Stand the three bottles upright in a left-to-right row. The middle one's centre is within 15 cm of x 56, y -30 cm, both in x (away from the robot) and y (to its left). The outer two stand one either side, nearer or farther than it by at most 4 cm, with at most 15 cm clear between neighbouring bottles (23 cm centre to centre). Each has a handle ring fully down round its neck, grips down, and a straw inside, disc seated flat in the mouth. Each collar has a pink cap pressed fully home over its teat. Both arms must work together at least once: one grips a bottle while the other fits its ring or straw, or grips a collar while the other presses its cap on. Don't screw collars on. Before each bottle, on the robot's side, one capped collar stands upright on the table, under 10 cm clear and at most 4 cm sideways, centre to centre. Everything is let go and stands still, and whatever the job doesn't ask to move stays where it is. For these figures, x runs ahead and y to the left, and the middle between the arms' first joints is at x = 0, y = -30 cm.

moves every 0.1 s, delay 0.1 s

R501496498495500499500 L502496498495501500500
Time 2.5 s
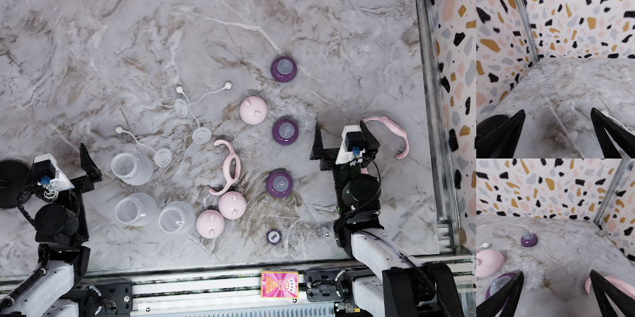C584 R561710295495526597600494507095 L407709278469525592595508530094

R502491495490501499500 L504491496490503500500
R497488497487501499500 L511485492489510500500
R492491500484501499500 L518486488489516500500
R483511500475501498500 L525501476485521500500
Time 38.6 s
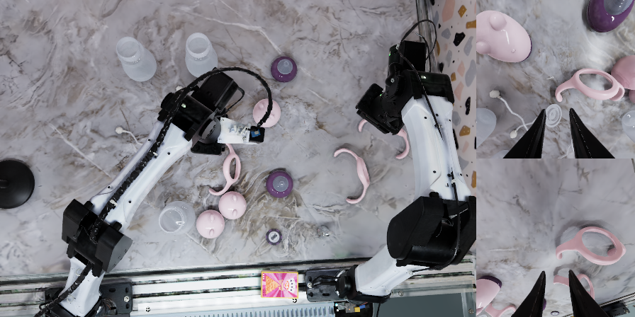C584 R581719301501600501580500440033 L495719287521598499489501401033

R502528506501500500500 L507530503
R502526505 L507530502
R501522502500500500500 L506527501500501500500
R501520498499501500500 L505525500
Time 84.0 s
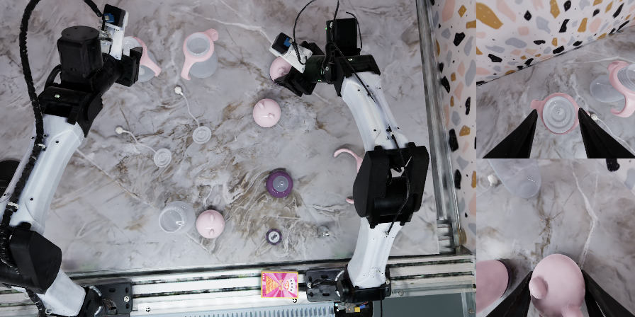C584 R531728331441577525544504590066 L446698334516569571595508471058

R510537490491502492490
R508523495495502494490
R506508501499502495490
R504491506503502497490
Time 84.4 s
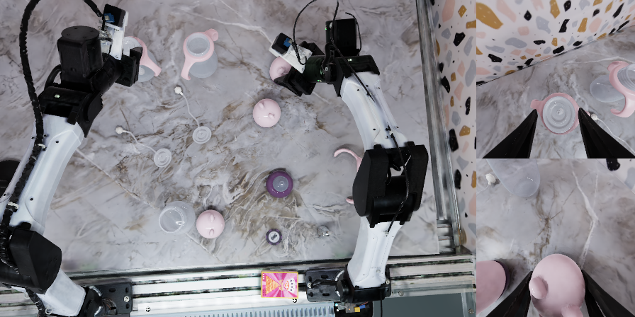C584 R531728331441577525544504590066 L446698334516569571595508471058

R504488507503502497490
R504480509505501498490
R502470512508501499490
R502460510508501499490
R501451509508500499490
R501451509508500500490
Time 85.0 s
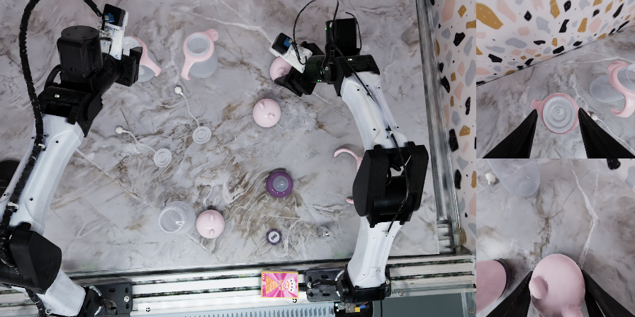C584 R532728331442577525544505590066 L446697334516569571595508471058

R504445509509500500490
R506445507509500500490
R505447507509500500490
R507453508509500500490
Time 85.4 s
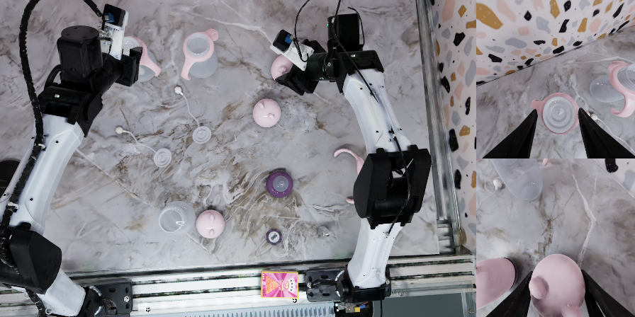C584 R532724331442578523544506589066 L446697334516569571595508471058

R508459509509500500490
R508466507509500500490
R507469507509499500490
R506471506509499500490
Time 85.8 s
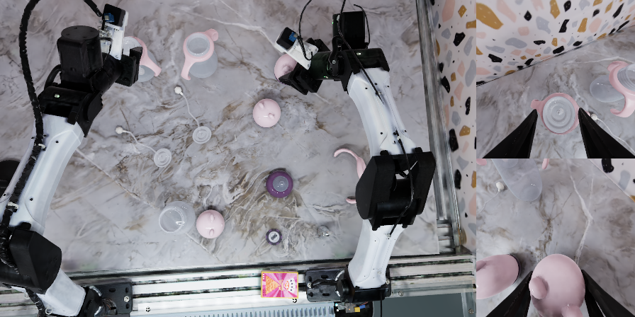C584 R534722330442578523545507589066 L446697334516569571595508471058

R505473504508499500490
R505474503507499500490
R506474503507499500490
R505472505508499500490
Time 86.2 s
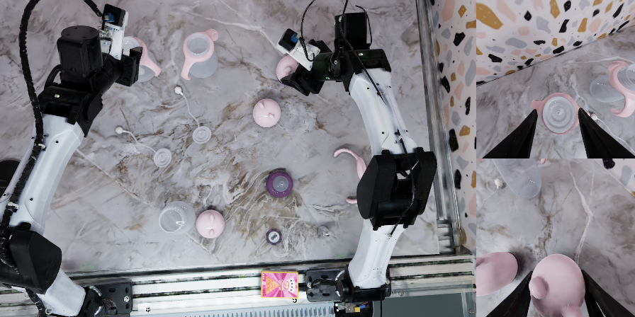C584 R535723330443579522546508589066 L446697334516569571595508471058

R504472505508499500490
R502471505508499500490
R502471505509499500490
R501470506509499500490
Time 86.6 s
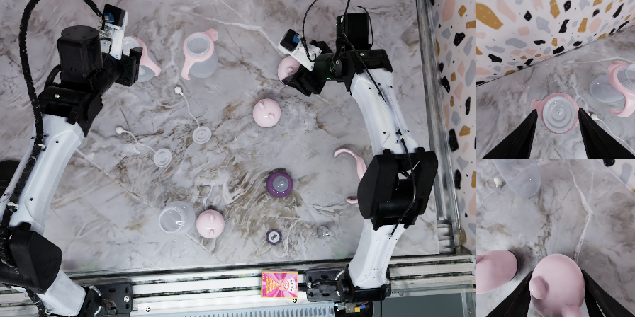C584 R536723329443579522546508588066 L446697334516569571595508471058

R501470506509499500490
R501471508509499500490
R501478507507499500490
R501490506504499500490
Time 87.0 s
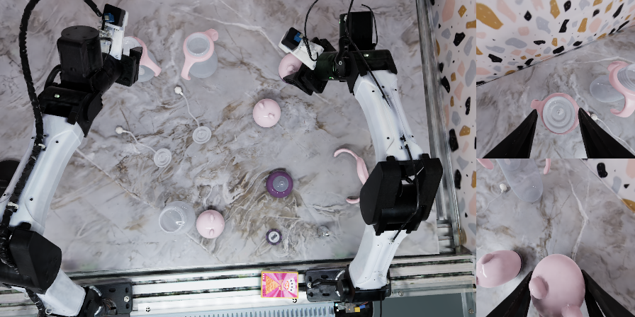C584 R536717329443578526545504589066 L446697334516569571595508471058

R501498505
R500501504
R499503502
R499505501
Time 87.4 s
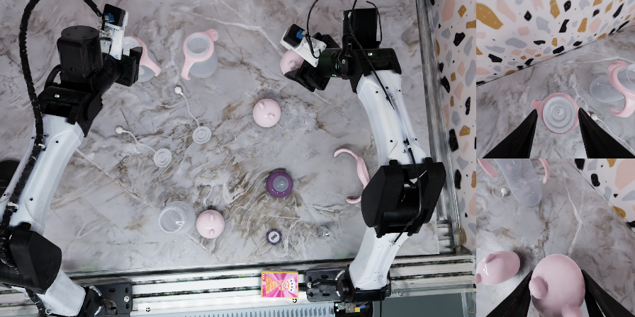C584 R536714331443577528544500590066 L446697334516569571595508471058

R499507499
R499507499
R499507499
R499506499
R499506499
R499506499
R499505499
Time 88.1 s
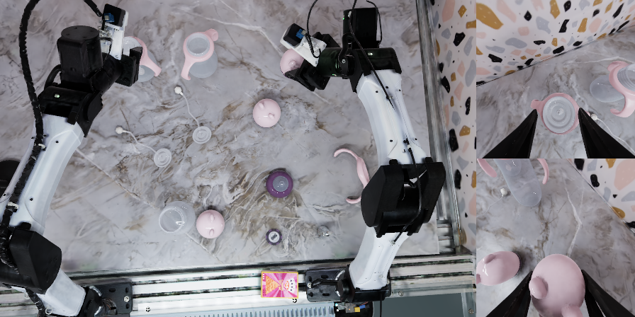C584 R536715331443577528544501590066 L446697334516569571595508471058

R500503500
R500500500
hold
hold
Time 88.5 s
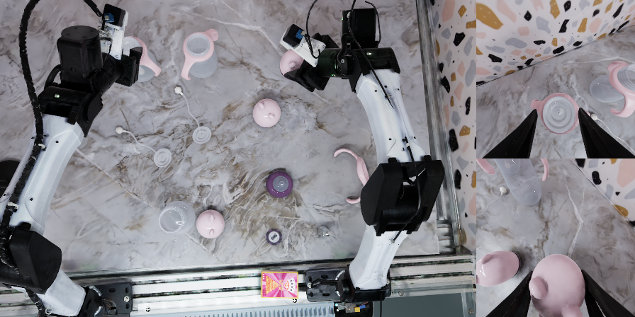C584 R536716331443577528544501590066 L446697334516569571595508471058

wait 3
R492499498501499500490 L499485497502500500500
R484498497 L498470494503500500500
R478497497502498500490 L498456491505500499500
R480497497 L498459492505500499500
R474495493501498500490 L498464489504501500500
R469494490501499499490 L498474486
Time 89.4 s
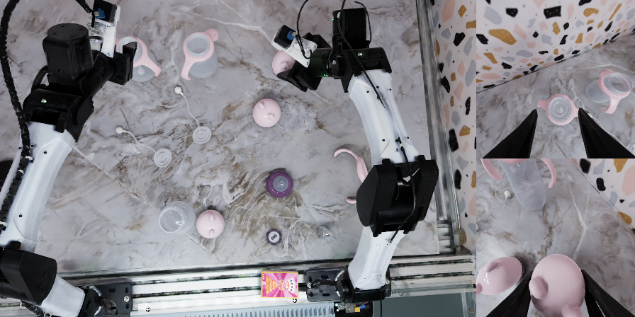C584 R531715331441577526542500591066 L446685332516565575595509471058

R463492486500499499490 L493485479498503500500
R459488484501498498490 L489489473498505500500
R460483485503499499490 L486487467499506499516
R463480486504500499490 L485489463499507498516
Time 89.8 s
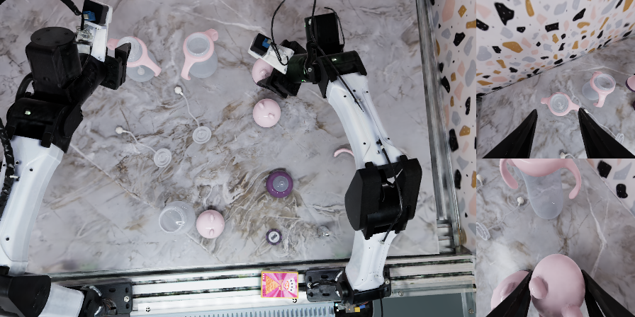C584 R518717326440577521536503593066 L445676327518563576594510469062

R465479487505500499490 L485492462499507497509
R464479487506500499490 L488496460499507497500
R463483486506500499490 L494502458499507497500
R463487485505500500490 L498504457499507497500
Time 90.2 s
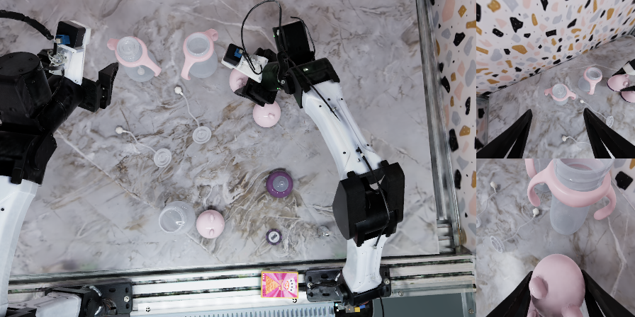C584 R505716320440578518532503595066 L440669315523560577593509465074

R464489486505500500490 L502507457499507497500
R465490487505501500490 L503508459500507497500
R464487490506501501490 L506511459500506497500
R462484493507501502490 L508513460500506497500
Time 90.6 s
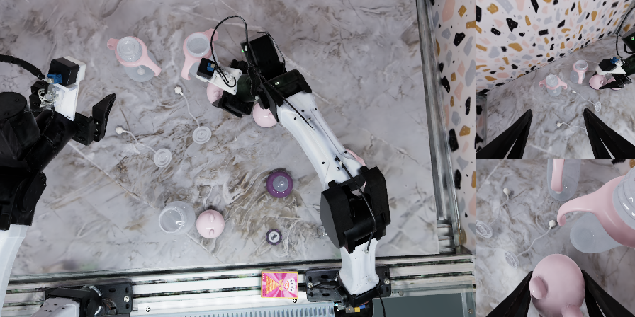C584 R492717313439578515528503596066 L441667300529558576591508459074

R461486493506501502490 L510515462501506496500
R461490494505501501490 L512515463501506496500
R460492495505501501490 L516517464501506496500
R459498495504501501490 L519517464501506496500
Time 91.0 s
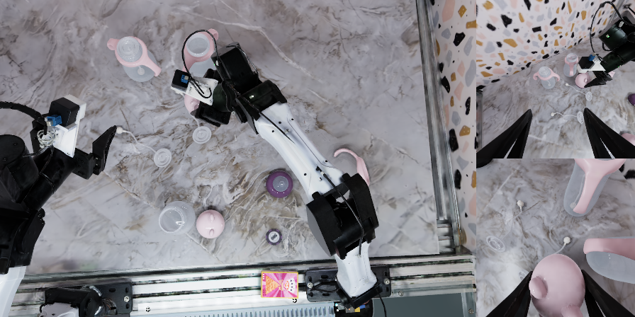C584 R479715308438577514524501597066 L442669286533556576589507456074

R461506492501501499490 L519519465501506495500
R463510490499502498490 L517520465501505495500
R463508491499502498490 L517521466501504495500
R464506491 L517521466500504495500
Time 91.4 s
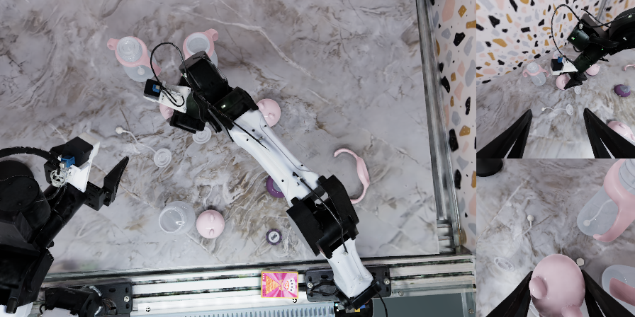C584 R465716304437576512520501598066 L447672273540552575586506450074

R466504493500502499490 L516521468500503496500
R469504494 L513522469500501496500
R474505496 L513524469500500496500
R477505498501503499490 L511525470499500496500
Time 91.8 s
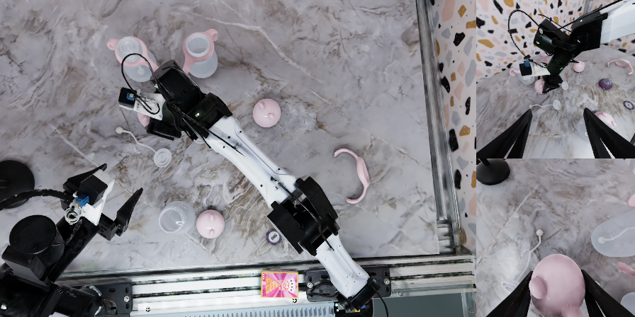C584 R453717300436576510518502598066 L454675260548548574583505444074

R481505499501503499490 L511524471499499496500
R484505501502503500490 L510524473499499497500
R489507503502504500490 L510524475499499498500
R491509504502504500490 L507524479498499498500
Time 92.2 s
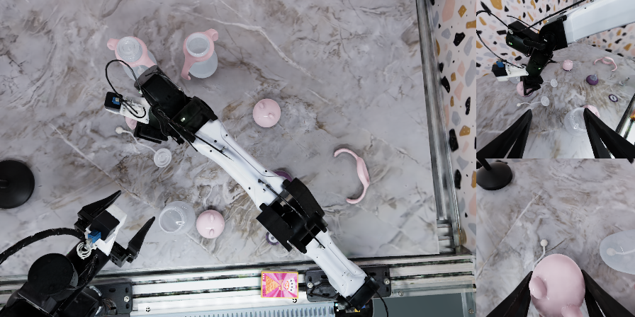C584 R447719298436576510517502598066 L459679248554543572579503439074

R495511505502504500490 L504522483498498499500
R496511505503503500490 L503524486497498500500
R497509505503503500490 L503523488497498500500
R498510504503503500490 L502522489497498501500
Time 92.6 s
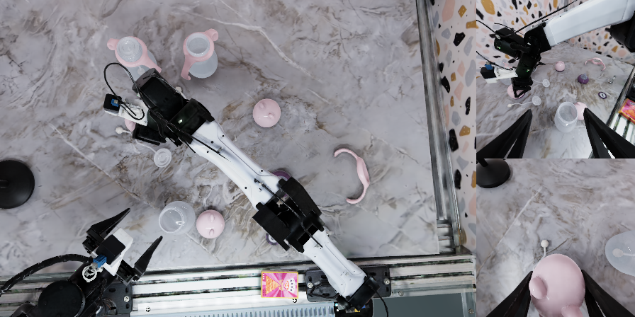C584 R446721298436576510518502598066 L462680240559538571576502435074

R499513503502503499490 L502522491497497502500
R500515502501503499490 L501522493497498502500
R500514503501503499490 L501522495497498502500
R500515502501502499490 L501521496497498502500
